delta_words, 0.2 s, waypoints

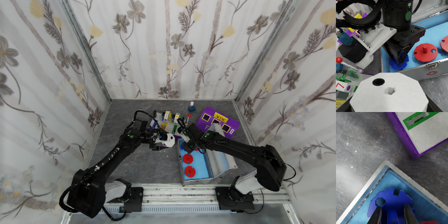R 118 785 378, -29 90 32, 74 0 67, 29. L -3 694 364, 87 48 15, -4 37 -93, 75. Camera 901, 1 77 63, 100 -1 0

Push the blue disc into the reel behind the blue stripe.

R right 2 up 1 near 3 tipaway 0 open 1 L right 0 close 40
